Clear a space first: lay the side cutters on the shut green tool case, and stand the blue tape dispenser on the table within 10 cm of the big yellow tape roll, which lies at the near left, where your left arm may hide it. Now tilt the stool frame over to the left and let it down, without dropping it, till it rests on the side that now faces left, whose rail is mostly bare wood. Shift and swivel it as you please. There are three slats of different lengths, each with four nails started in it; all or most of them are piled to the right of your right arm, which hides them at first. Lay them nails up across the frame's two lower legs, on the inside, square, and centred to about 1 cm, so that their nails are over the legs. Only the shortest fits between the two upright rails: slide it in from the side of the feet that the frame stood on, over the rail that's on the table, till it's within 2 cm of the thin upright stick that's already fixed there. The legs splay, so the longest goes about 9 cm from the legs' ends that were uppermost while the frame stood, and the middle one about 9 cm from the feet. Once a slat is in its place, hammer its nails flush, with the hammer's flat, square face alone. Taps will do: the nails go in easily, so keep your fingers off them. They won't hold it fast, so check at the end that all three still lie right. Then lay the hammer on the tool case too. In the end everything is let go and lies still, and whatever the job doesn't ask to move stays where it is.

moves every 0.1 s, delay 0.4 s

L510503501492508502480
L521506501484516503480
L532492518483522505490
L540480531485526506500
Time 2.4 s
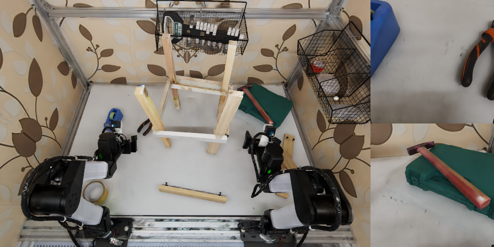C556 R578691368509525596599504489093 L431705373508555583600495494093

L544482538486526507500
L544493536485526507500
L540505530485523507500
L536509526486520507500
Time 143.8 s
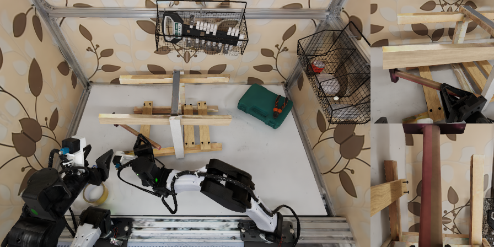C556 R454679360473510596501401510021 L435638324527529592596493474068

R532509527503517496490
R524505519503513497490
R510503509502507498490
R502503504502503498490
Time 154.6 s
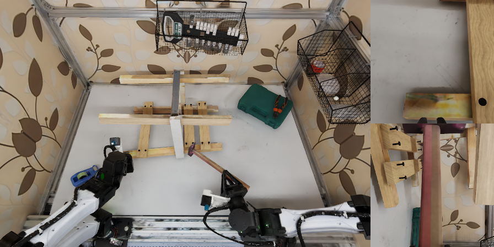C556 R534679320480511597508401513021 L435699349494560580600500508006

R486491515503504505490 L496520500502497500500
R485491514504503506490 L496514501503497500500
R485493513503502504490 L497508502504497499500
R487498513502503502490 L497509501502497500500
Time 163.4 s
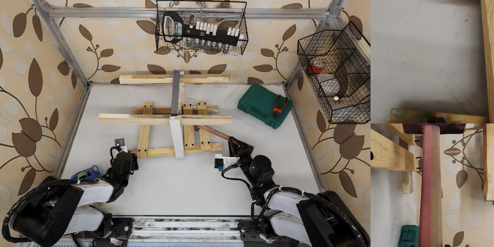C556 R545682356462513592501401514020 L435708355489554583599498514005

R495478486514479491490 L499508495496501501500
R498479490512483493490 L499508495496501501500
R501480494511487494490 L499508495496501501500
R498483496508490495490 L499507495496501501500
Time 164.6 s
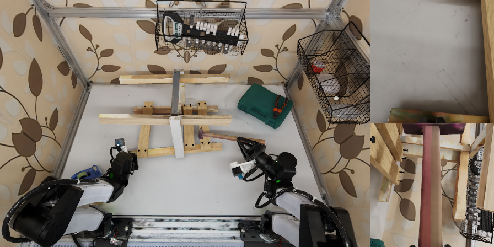C556 R550675351438505578484401494020 L435708355489554583599498514005

R500502500 L499507495496501501500
R500502500 L499508495496501501500
R500502500 L499508495496501501500
L499508495496501501500
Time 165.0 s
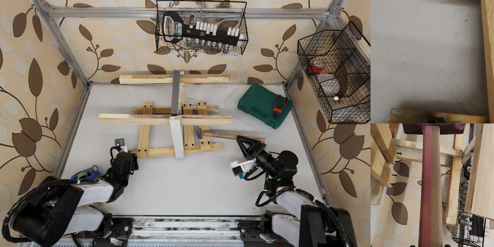C556 R549672351435502576483402489020 L435708355489554583599498514005

L499508495496501501500
L499507495496501501500
L499507495496501501500
R513554498478506497490 L499507495496501501500
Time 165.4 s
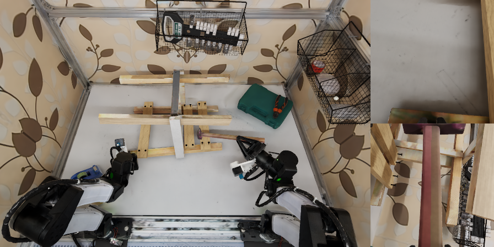C556 R549673351435503576483402490020 L435708355489554583599498514005

R524608496456512494490 L499508495496501501500
R510549497480505497490 L499508495496501501500
R490467494514495501490 L499508495496501501500
R487452491521494500490 L499507495496501501500
R489465494516494502490 L499507495496501501500
R504543494483502500490 L499507495496501501500
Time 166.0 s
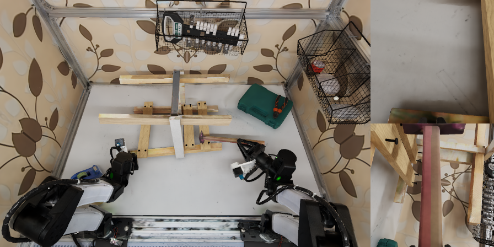C556 R552683353438515577482402505021 L435708355489554583599498514005

R518605494456509497490 L499508495496501501500
R505548495480503499490 L499509495496501501500
R489466493514495502490 L499508495496501501500
R486450492522494501490 L499507495496501501500
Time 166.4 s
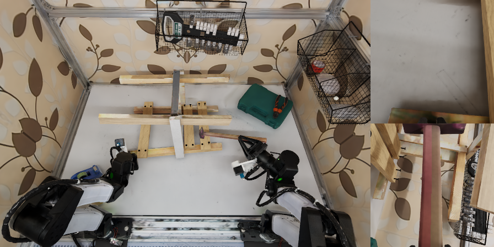C556 R551673352437505578481402490020 L435708355489554583599498514005

R488465494516494502490 L500506496496501501500
R498489492506494500490 L499507495496501501500
R505499488502493498490 L499507495496501501500
R509498489502495497490 L499507495496501501500
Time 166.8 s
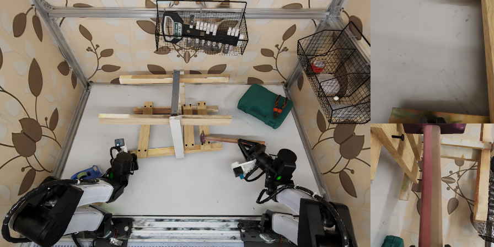C556 R553682353439515578481402504021 L435708355489554583599498514005

R512497492502497497490 L499508495496501501500
R505500494501497498490 L499509495495501501500
R500503496499497499490 L499508495495501501500
R515554503477506500490 L499507495496501501500
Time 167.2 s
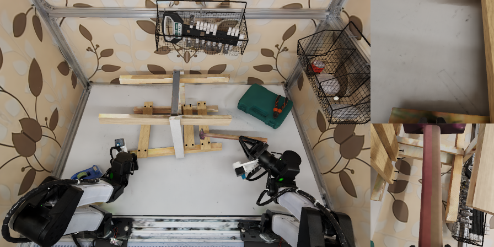C556 R553672351436503576481403488021 L435708355489554583599498514005

R533605509456515500490 L499508495496501501500
R513547503480506500490 L499509495495501501500
R483464490515492500490 L499508495495501501500
R479449484524492497490 L500507495496501501500
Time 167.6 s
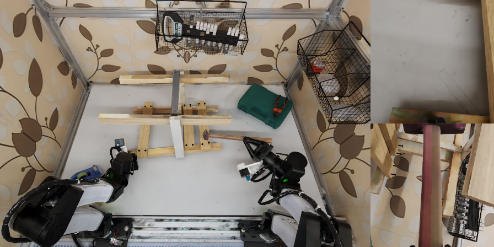C556 R555672349436504576479403487021 L435708355489554583599498514005

R483465488516492499490 L500508496496501501500
R508547499481504502490 L500508495496501501500
R530610507454516502490 L500507496496501501500
R510552500478505502490 L500506496497501501500
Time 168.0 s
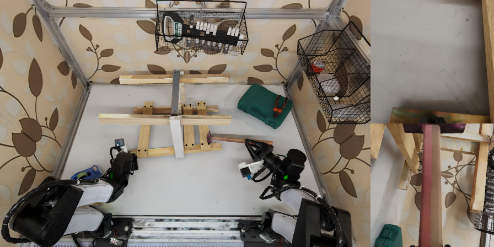C556 R560681352440514579479402502020 L435708355489554583599498514005

R484468488513493501490 L500506496496501501500
R478445484524491497490 L500507496496501501500
R482465488516492499490 L501506497497501500500
R491497494501495502490 L501506497497501500500
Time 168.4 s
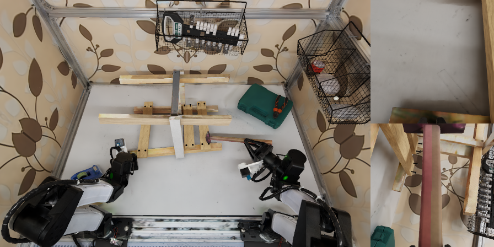C556 R559682352439515578480402503021 L435708355489554583599498514005

R495509497496497503490 L501506497497501500500
R496508497497497502490 L501506497497502500500
R496507497497497502490 L501506497497502500500
R496506496497498502490 L501506497497502500500
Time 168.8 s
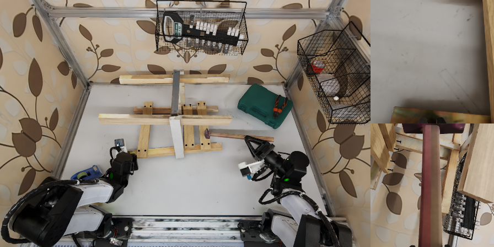C556 R556670350436503577477404484020 L435708355489554583599499514005

R497504497 L501506497497501500500
R498503498 L501506497497501500500
L501506497497501500500
L501506497497502500500
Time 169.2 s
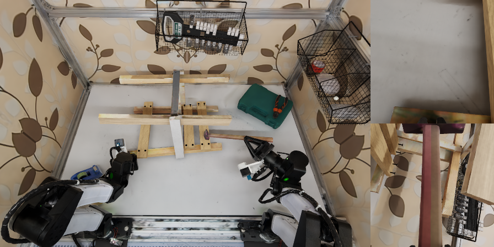C556 R556671350435503576478404485020 L435708355489554583599499514005

L501506497497502500500
L501506497497502500500
R504503513497505501490 L501506497497501500500
R509506527495509502490 L501506497497501500500
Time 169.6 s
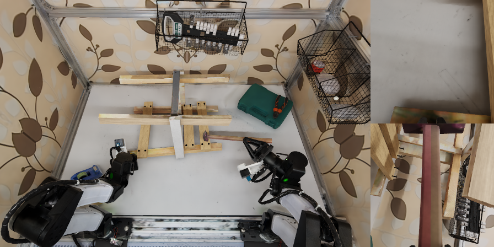C556 R555672349434504575479403486020 L435708355489554583599499514005

R508504540493509504490 L501506497497501500500
R509494549495509506490 L501506497497502500500
R506482557500503506490 L501506497497502500500
R502477560503496507490 L501506497497502500500
R506483570506491505490 L501506497497501500500
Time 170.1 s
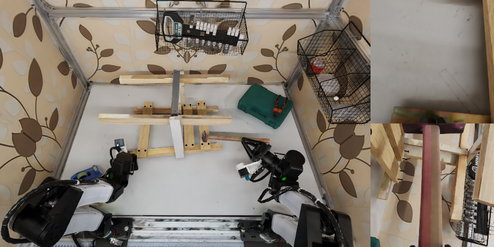C556 R555676352435507575481402493020 L435708355489554583599499514005

R509488574508487503490 L501506497497501500500
R509494575509489501490 L501506497497501500500
R508497573509492500490 L501506497497502500500
R507495562508497500490 L501506497497502500500
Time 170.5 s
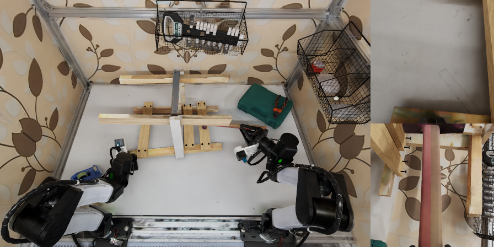C556 R556676366436509576487401501020 L435708355489554583599499514005

R506495554507500501490 L501506497497501500500
R504494540505502501490 L501506497497501500500
R502493533504503501490 L501506497497501500500
R500494521502503501490 L501506497497502500500
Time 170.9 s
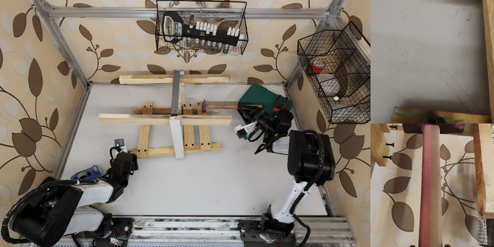C556 R557677395427502569490401493020 L435708355489554583599499514005

R502494514502503501490 L501506497497502500500
R504496510501503501490 L501506497497502500500
R505497509501503500490 L501506497497501500500
R505497509501504500490 L501506497497501500500
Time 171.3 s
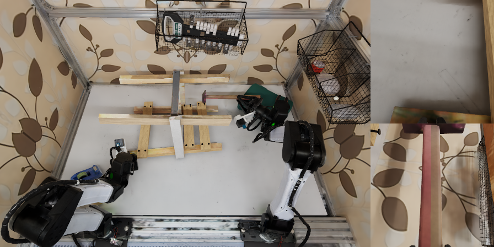C556 R558676406427498568491401488021 L435708355489554583599499514005

R505496509501504500490 L501506497497501500500
R505497508501503500490 L501506497497502500500
R504499506 L501506497497502500500
R503501503 L501506497497502500500
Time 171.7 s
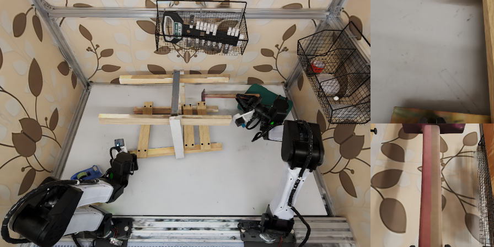C556 R557676407426498568492401488021 L435708355489554583599499514005

R502502501 L501506497497501500500
L501506497497501500500
L501506497497501500500
L501506497497502500500
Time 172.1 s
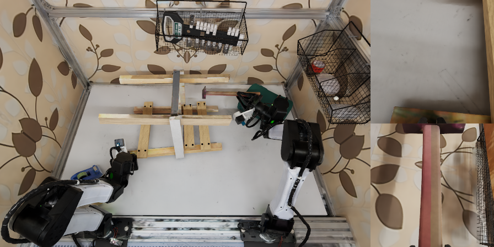C556 R558675409428497569491401486021 L435708355489554583599499514005

R502501499 L501506497497502500500
R504502499 L501506497497502500500
R510571496480503498490 L501506497497501500500
R515641492460504497490 L501506497497501500500
R507563495482502498490 L501506497497501500500
R496454496512499500490 L501506497497502500500
R493433493518498498479 L501506497497502500500
R495445494515499498480 L502506497497502500500
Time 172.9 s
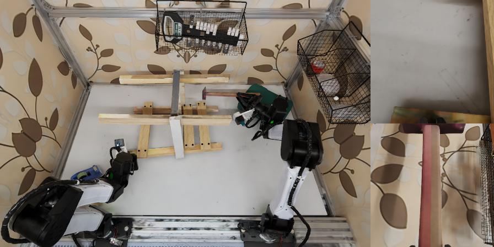C556 R559681410429501570491401492021 L435708355489554583599499514005

R502537491490500498480 L501506497497502500500
R509623487466502497480 L501506497497502500500
R502552491486500498490 L502506497497502500500
R491453493513497500490 L502506497497502500500
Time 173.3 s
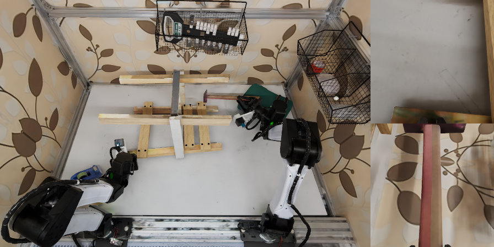C556 R561681411430501571492401494021 L434708355488554583599499515005

R490433492518497498479 L502506497497502500500
R493445493516498498480 L502506497497502500500
R486467494510499499480 L502506497497502500500
R478484496506499500480 L502506497497502500500
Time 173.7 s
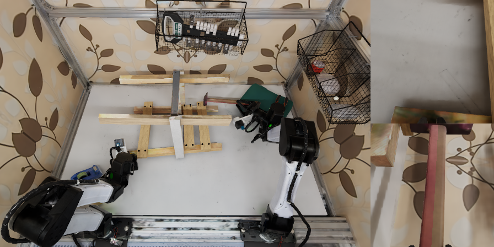C556 R561691411430506571493400502022 L434708355488554583599499515005

R473488495504498500490 L502506497497502500500
R473489493504498500490 L502506497497502500500
R483490493503498500490 L502506497497502500500
R492489494503500500490 L502506497497502500500
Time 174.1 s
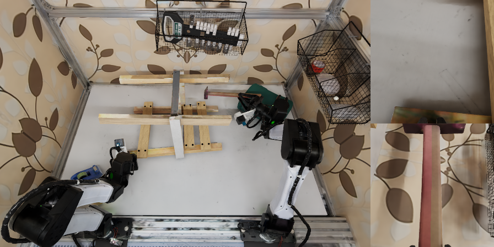C556 R560679411430499572492401490020 L434708355488554583599499515005

R503559490483502497490 L502506497497502500500
R510630484463503494490 L502506497497502500500
R503553490485501497490 L502506497497502500500
R493453494514498501490 L502506497497502500500
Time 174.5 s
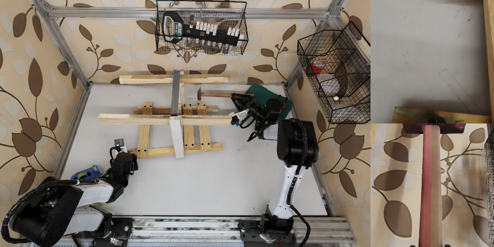C556 R553679411428499570492401490021 L434708355488554583599499515005

R491439493517498499490 L502506497497502500500
R494446494516498499490 L502506497497502500500
R500534489491499497490 L502506497497502500500
R505620484466501495490 L502506497497502500500
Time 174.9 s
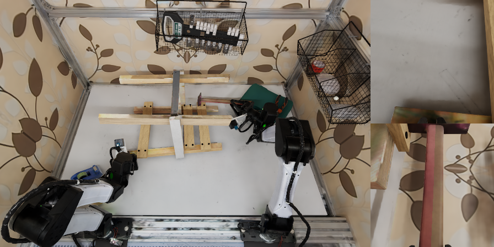C556 R554691411430506571493400501021 L434708355488554583599499515005

R499548489486499497490 L502506497497502500500
R491451494514497501490 L502506497497502500500
R491435493518497499490 L502506497497502500500
R492446494516497499490 L502506497497502500500
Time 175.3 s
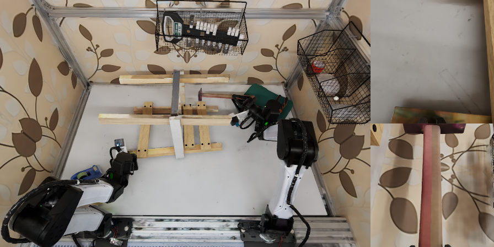C556 R554684411430503572491400496021 L434708355488554583599499515005

R494464494511498499490 L502506497497502500500
R494477494507498499490 L502506497497502500500
R494480494506498499490 L502506497497502500500
R494480494506498499490 L502506497497502500500
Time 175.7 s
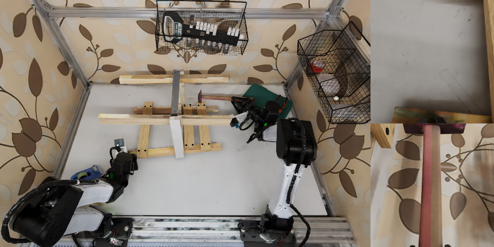C556 R554683411430502572493400495021 L434708355488554583599499515005

R494482494506498499490 L502506497497502500500
R495486495505498499490 L502506497497502500500
R497494496503499500490 L502506497497502500500
R499501498 L502506497497502500500
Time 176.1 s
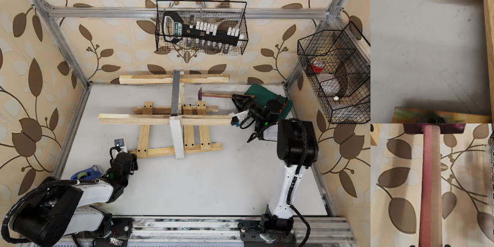C556 R554680411430500572492401492021 L434708355488554583599499515005

R500504499 L502506497497502500500
R500503500 L502506497497502500500
R500503500 L502506497497502500500
R500503500 L502506497497502500500
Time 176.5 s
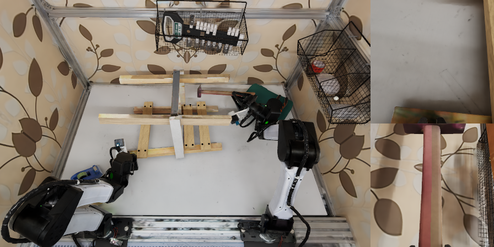C556 R553675410429496571492401486021 L434708355488554583599499515005

R500503500 L502506497497502500500
R500503500 L502506497497502500500
R500503501 L502506497497502500500
R500503501 L502506497497502500500
R500503501 L502506497497502500500
R488503503501495501490 L502506497497502500500
R476504505503490503490 L502506497497502500500
R471506508503489503490 L502506497497502500500
R473509510503490503490 L502506497497502500500
R485506507502494502490 L502506497497502500500
R496502506501498501490 L502506497497502500500
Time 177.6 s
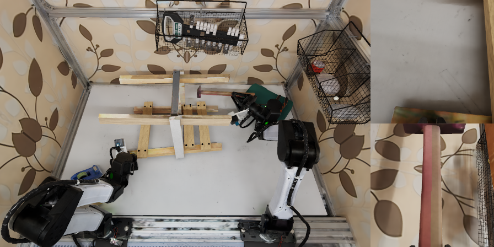C556 R552675409428495569493401486021 L434708355488554583599499515005

R501571498481499497490 L502506497497502500500
R501642492461498493490 L502506497497502500500
R502566499482499497490 L502506497497502500500
R504461504510501502490 L502506497497502500500
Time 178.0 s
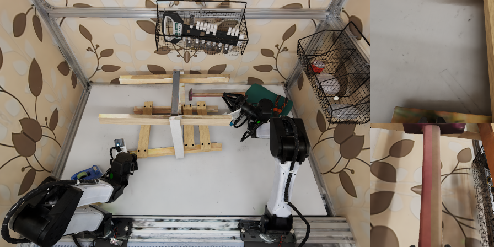C556 R543678411421492561497401483021 L434708355488554583599499515005

R503438503515501501490 L502506497497502500500
R503447503513502501490 L502506497497502500500
R502537497489500497490 L502506497497502500500
R501627491464499493490 L502506497497502500500
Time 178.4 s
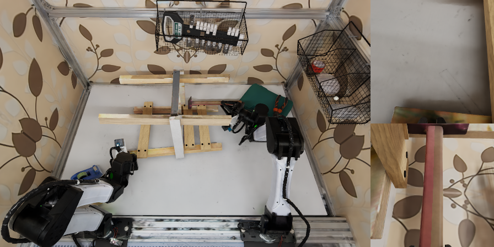C556 R543692411420499560497400495021 L434708355488554583599499515005

R502558498483500497490 L502506497497502500500
R503461504510502502490 L502506497497502500500
R502435504516502501479 L502506497497502500500
R502447503514502501480 L502506497497502500500
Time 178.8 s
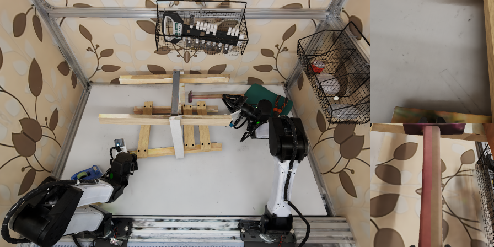C556 R543684411420495560497401487021 L434708355488554583599499515005

R503468504508502501480 L502506497496502500500
R503486504503502500480 L502506497497502500500
R503492505 L502506497497502500500
R502492505 L502506497497502500500
